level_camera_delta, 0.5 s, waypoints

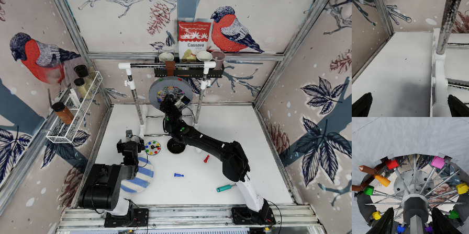R -20 578 598, -2 -2 100, 70 71 3, 51. L -257 796 469, -29 36 89, 96 12 27, 99. Camera 894, 1 77 63, 100 -1 0

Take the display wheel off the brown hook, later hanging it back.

R500501504499498498499 L500500500
